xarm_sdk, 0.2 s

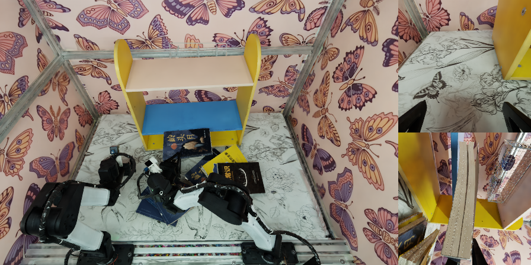R 330 38 170, 93 -36 -1, 5 10 99, 13. L 379 314 83, 92 14 -38, 12 -99 -9, 94. Camera -130 -55 882, 64 0 -77, -1 -100 -1
right.set_servo_cartesian([330.4, 37.8, 169.7, 90.8, 6.6, 69.0])
right.set_gripper_position(120)
left.set_servo_cartesian([378.5, 313.8, 82.6, -166.7, -67.2, -5.7])
left.set_gripper_position(850)

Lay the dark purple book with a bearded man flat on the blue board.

right.set_servo_cartesian([334.4, 38.6, 183.8, 90.3, 0.1, 69.5])
right.set_gripper_position(0)
left.set_servo_cartesian([378.6, 313.7, 82.8, -166.7, -67.2, -5.7])
